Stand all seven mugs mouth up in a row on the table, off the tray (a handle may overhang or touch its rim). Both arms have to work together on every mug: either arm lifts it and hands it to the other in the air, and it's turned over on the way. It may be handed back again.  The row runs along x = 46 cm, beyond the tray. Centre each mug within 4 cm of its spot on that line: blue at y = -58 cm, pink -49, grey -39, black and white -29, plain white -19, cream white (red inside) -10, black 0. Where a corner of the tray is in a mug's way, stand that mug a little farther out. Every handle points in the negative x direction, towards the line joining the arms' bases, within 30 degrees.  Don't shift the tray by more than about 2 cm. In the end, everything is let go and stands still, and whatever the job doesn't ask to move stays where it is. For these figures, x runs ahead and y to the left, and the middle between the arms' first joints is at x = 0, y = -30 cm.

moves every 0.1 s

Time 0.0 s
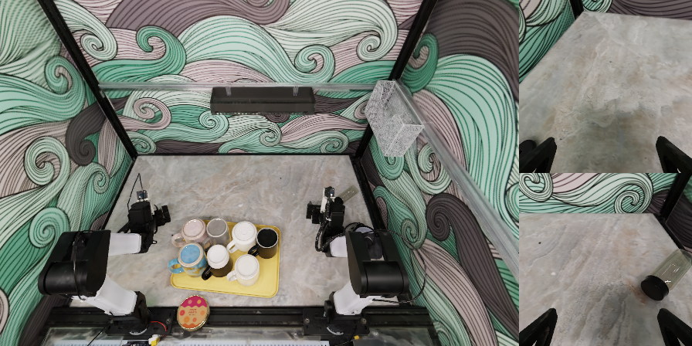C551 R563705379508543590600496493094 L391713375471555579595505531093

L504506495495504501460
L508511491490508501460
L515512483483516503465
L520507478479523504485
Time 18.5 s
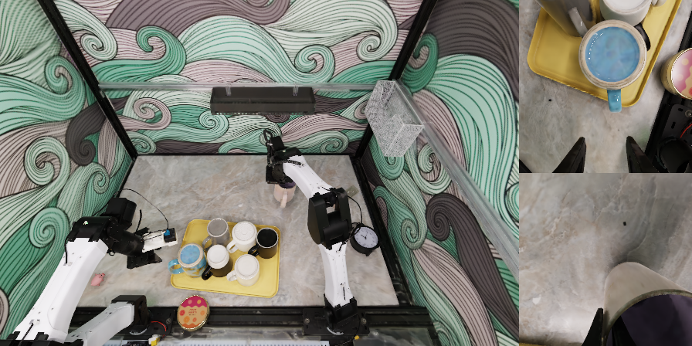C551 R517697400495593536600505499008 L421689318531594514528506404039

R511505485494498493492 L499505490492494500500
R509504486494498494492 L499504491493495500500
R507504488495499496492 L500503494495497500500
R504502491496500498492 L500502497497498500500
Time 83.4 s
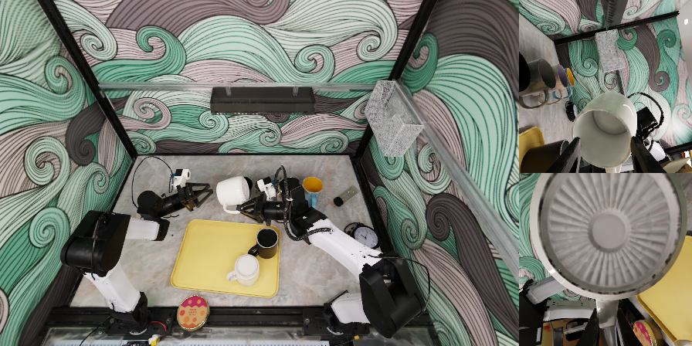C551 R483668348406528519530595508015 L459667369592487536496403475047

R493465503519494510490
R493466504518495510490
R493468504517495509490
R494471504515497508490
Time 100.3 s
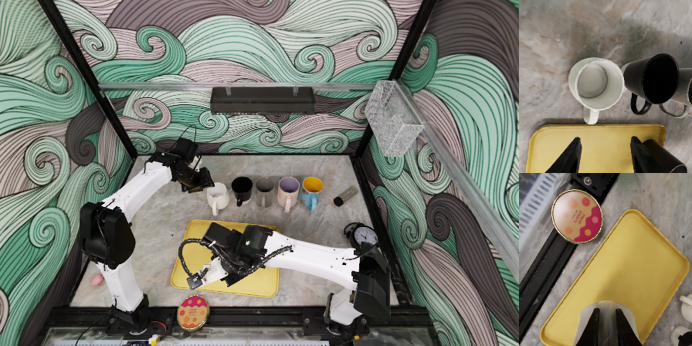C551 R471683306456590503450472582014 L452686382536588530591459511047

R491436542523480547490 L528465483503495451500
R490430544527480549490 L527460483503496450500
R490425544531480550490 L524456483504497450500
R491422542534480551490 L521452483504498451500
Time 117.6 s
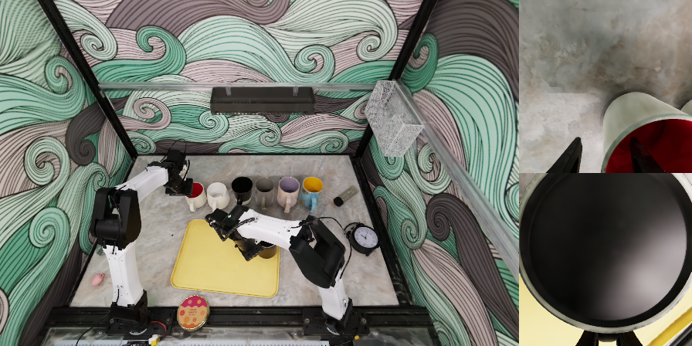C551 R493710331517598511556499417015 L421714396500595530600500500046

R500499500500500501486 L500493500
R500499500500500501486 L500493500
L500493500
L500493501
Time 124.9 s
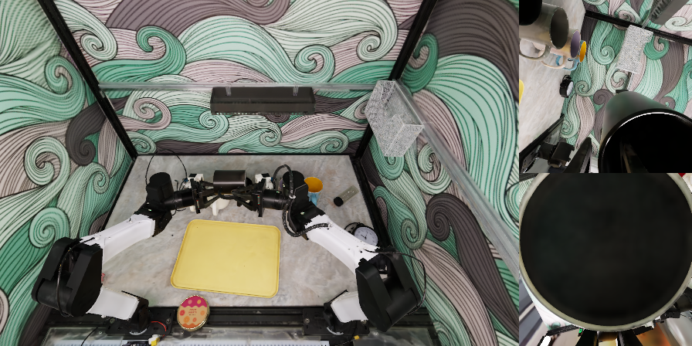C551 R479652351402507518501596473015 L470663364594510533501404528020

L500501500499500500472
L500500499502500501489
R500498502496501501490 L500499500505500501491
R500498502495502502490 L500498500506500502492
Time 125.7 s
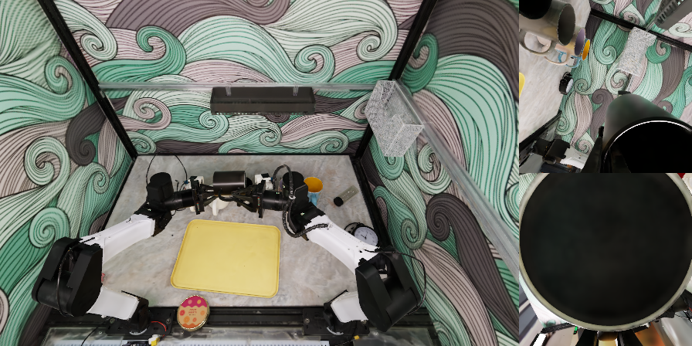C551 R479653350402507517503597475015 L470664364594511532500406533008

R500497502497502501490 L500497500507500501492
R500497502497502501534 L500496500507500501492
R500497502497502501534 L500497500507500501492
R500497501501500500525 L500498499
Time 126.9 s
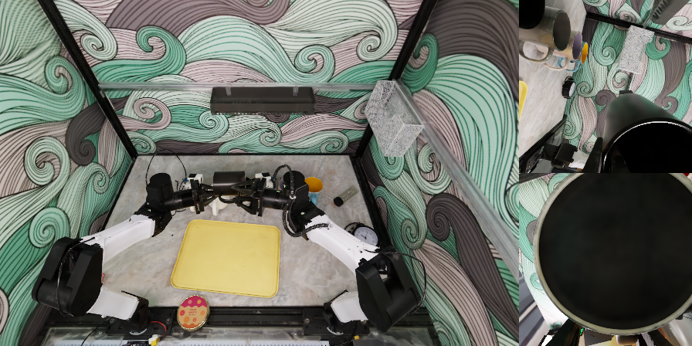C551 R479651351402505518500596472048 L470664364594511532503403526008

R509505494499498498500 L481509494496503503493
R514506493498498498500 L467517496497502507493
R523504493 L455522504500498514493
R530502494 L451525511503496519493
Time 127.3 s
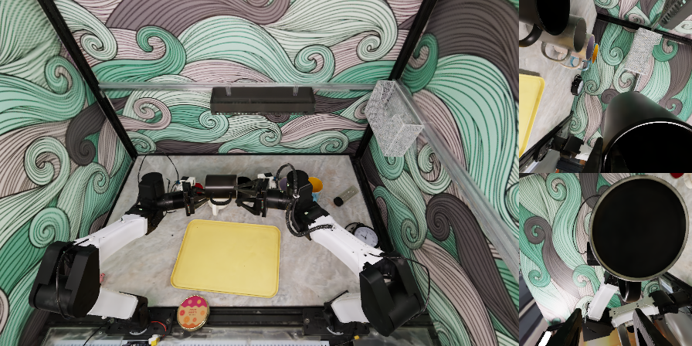C551 R483648350402505517500597474048 L460669364593519532509405530008

R530507490498501499500 L453522513506496523493
R524520487493501497500 L456513513510498525493
R519528480490501495500 L454512513510499528493
R518528476489502495500 L450517512508499531493
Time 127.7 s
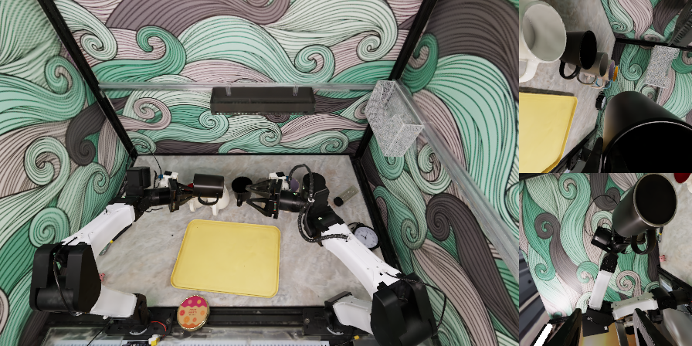C551 R491645345402503519499597478048 L445673370584537539530407522008

R518526469490502495500 L443519511505500535493
R518526465490503495500 L438519508504501537493
R518527465490503495500 L433517507502503538493
R517528466489503495500 L430517506501503539493
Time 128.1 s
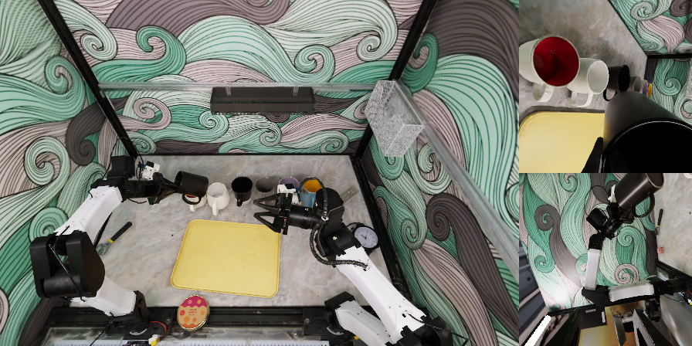C551 R497644332402503520499598480048 L426677376566560545560422517007

R515529471489504495500 L428516506498504540493
R514530473489504495500 L426516507496505541493
R511530479489504495500 L427515510494505542493
R509530482490503496500 L427515512492506543493
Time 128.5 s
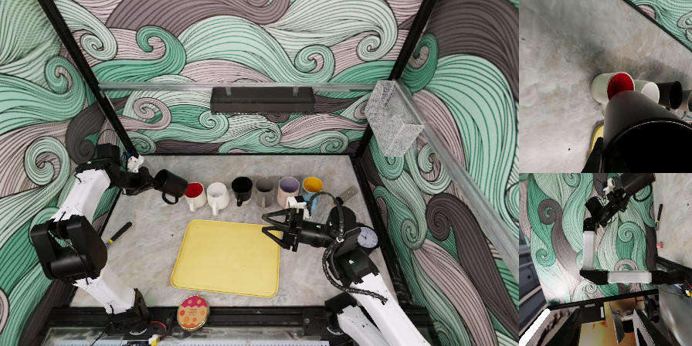C551 R502643322402502522498598482048 L406680382542579545583447515007

R506529489490503496500 L439517518491507543493
R504528493490502496500 L449519523490508542493
R501527499490502496500 L473524530492509536493
R499527503490502496500 L495526535495510530493
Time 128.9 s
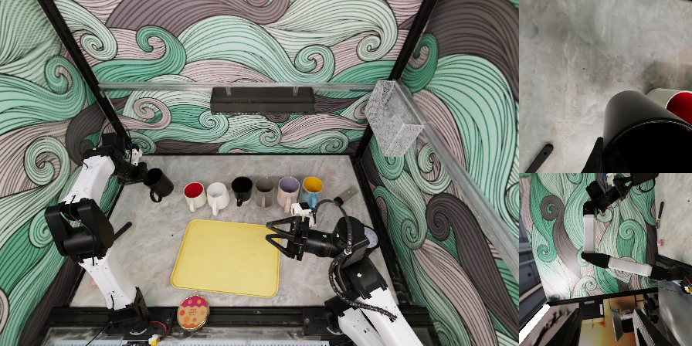C551 R504642316403500523497599484048 L390688393509592538599487508007

R498527505490502496500 L512535524496509520493
R498527507490502496500 L517539514497506512493
R498526507490502496500 L509536500496502507493
R498526507490501496500 L504535492494500505493
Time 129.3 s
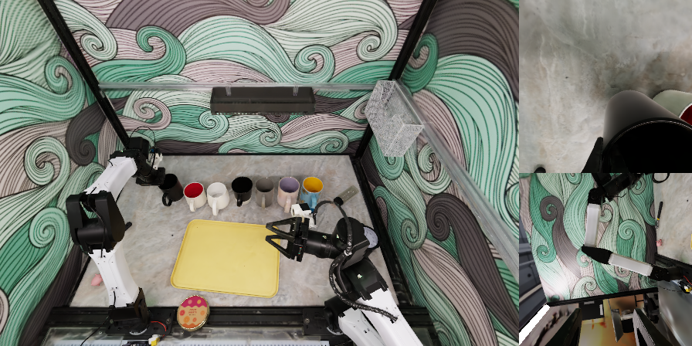C551 R504643316403501523497598483048 L399700397504594534600497498007

R498526507490501496500 L496523493496498505493
R498522506492501497500 L494512496497498504493
R499514505494501498500 L493504499499497504493
R499506502497501499500 L494501500499498504493
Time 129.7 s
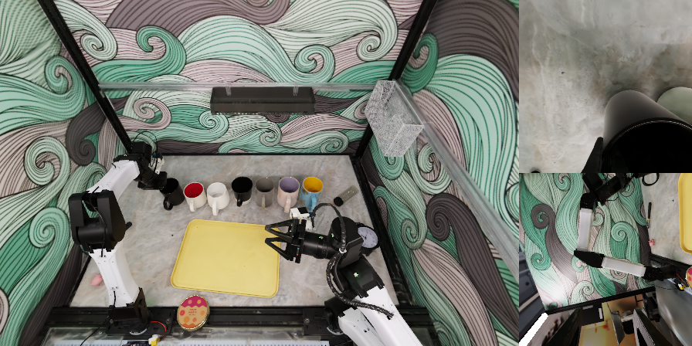C551 R504649317403506524500597476048 L398704396503595532600498498007

R500501501 L494501498498498503493
L494502497498498503493
L495502497498498503493
L496502497498498502493
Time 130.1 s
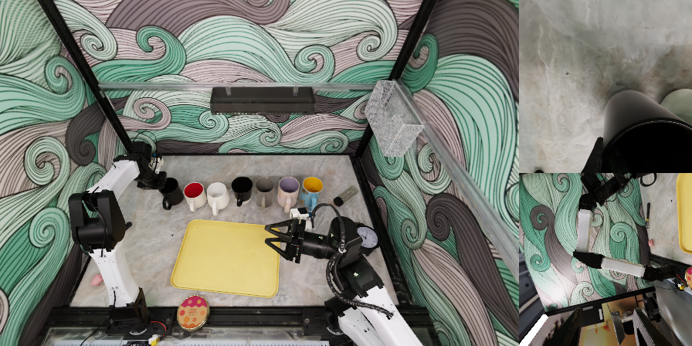C551 R504649317403506524500597475048 L397704396500595532600500499007

L498502497
L499501497
L500500498
hold
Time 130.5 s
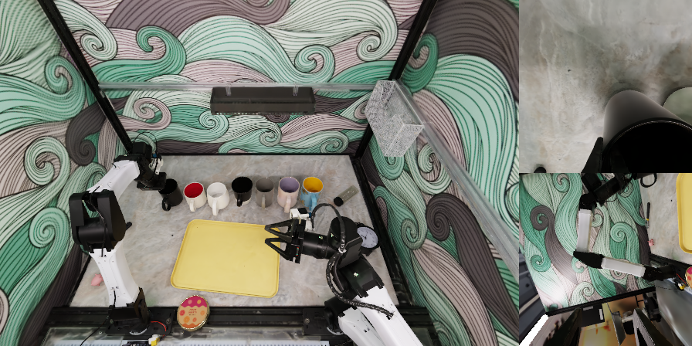C551 R504649317403506524500597475048 L397705395499595531600501500007

hold
hold
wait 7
L502502505
L503505508502501500493
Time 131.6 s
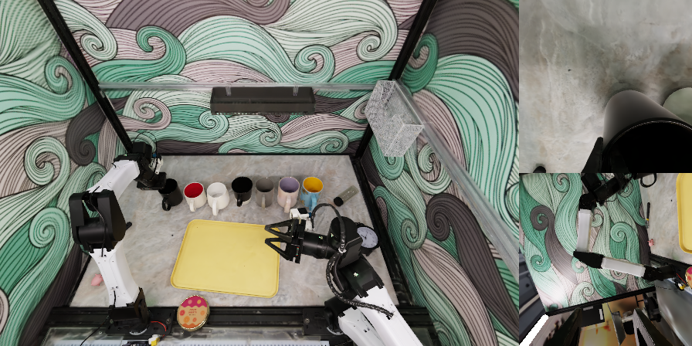C551 R504649317403506524500597475048 L397704396499595531600501501007

L503511505
L503516501500501500493
L502514500
L501512498
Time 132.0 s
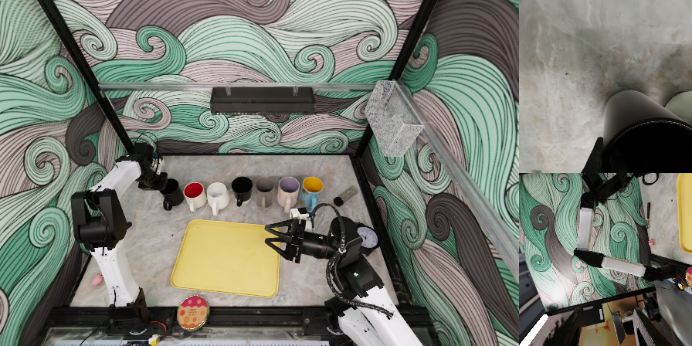C551 R504649317403506524500597475048 L397706397499595531600501500007

L501510498
L501508498
L501508498
L501508498
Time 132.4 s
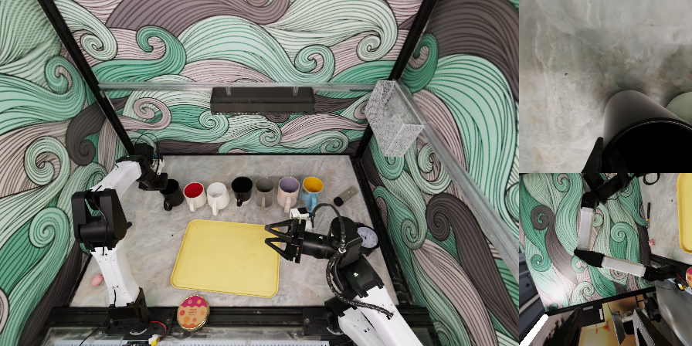C551 R504649317403506524500597475048 L397707397499595531600501500007

L501507498
L501504499
L501503500
L501503500
L501503500
L501503500
L501503499500500500533
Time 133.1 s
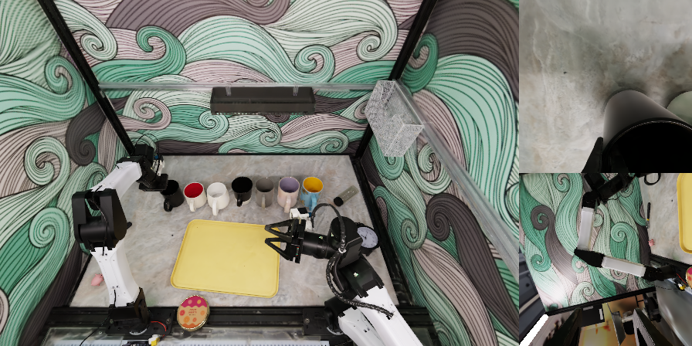C551 R504649317403506524500597475048 L397708396499595531600501500007

L501503500500500500533
L501502498499500500524
L499500497
L499501496
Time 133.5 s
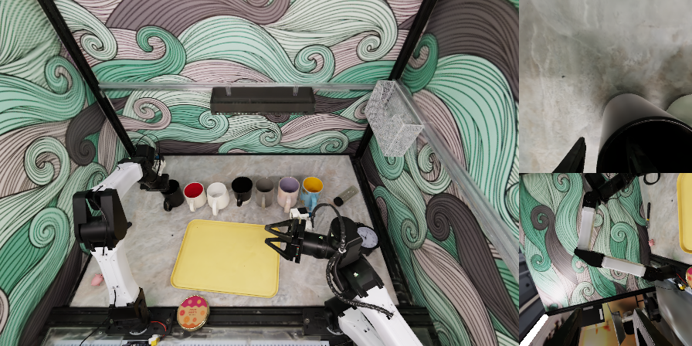C551 R504649317403506524500597475048 L398708397499594533600501500039

L499501496
L499501496
L499500496
L499498494497500500500
L499496493496500500500
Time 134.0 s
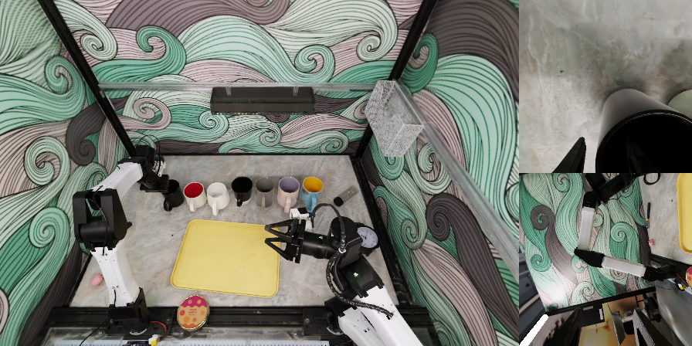C551 R504649317403506524500597475048 L398709396499595530600501500039

L499487495
L499480497
L499475498
L499474498
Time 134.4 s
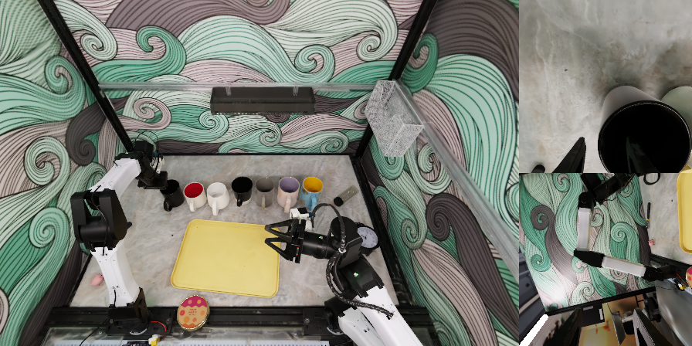C551 R504649317403506524500597475048 L398703396500596529600501500039

L499473493
L500473488
L501470477500500500500
L501462469
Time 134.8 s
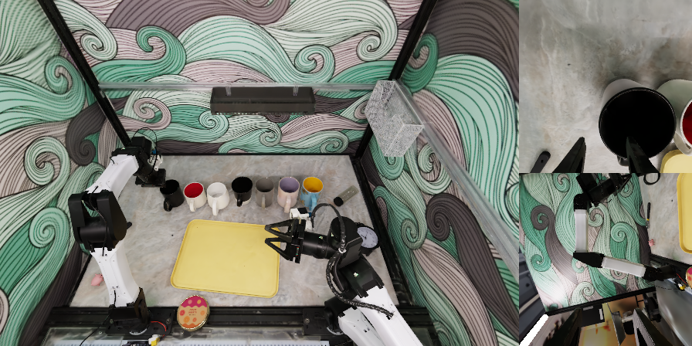C551 R504649317403506524500597475048 L398697393500596527600500500039

L501459470504500500500
L501465474504500500500
L501482483
L501495489
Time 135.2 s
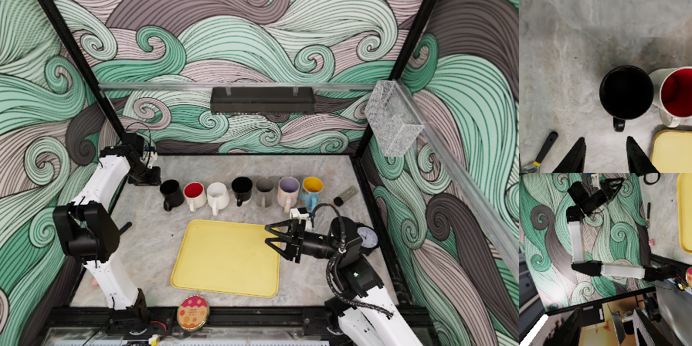C551 R504649317403506524500597475048 L399687387499595531600501500039

L501501493
L500500494
L500499495
L500498496
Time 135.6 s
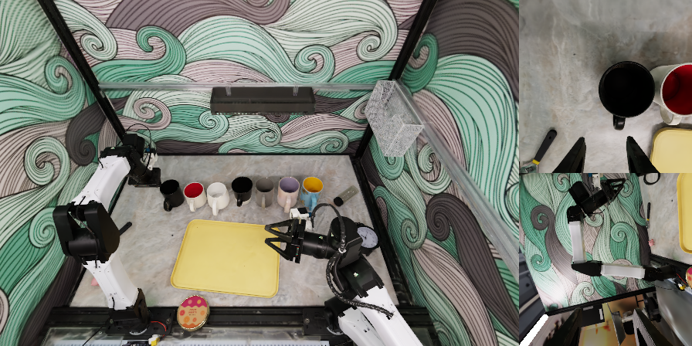C551 R504649317403506524500597475048 L399688386500596530600500500039

L500497497
L500495498
L500495499
L500497500
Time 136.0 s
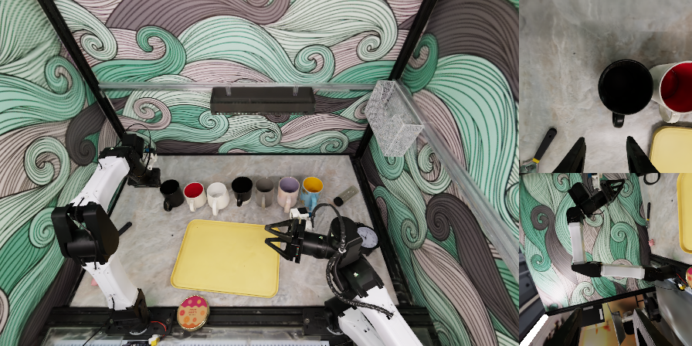C551 R504649317403506524500597475048 L399687385500595530600500500039

hold
hold
hold
hold
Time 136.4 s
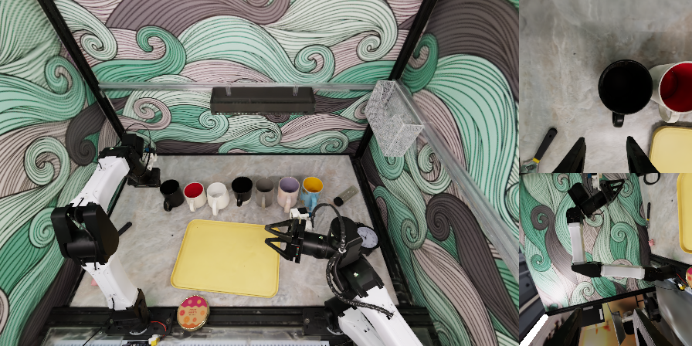C551 R504649317403506524500597475048 L399687385500595531600500500039

hold
hold
hold
hold
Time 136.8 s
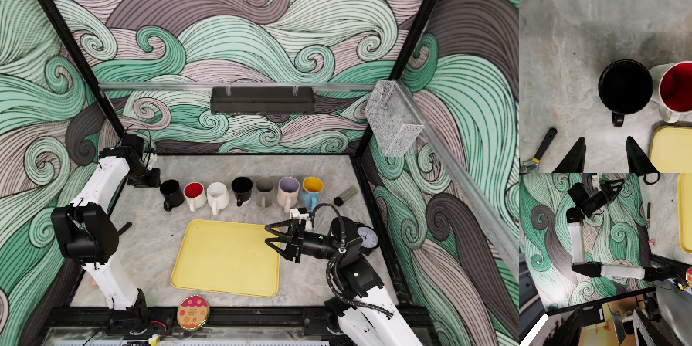C551 R504649317403506524500597475048 L399687385500595531600500500039

hold
hold
hold
hold
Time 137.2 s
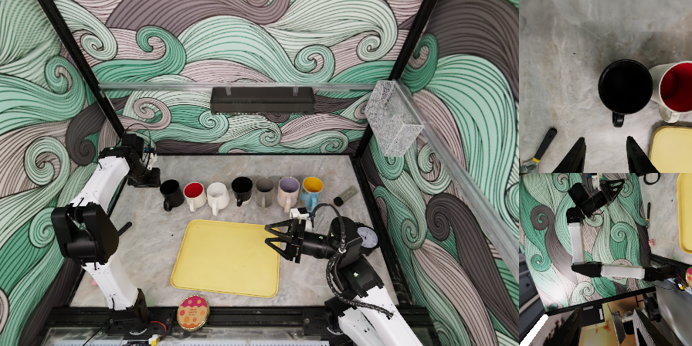C551 R504649317403506524500597475048 L399687385500595531600500500039

done
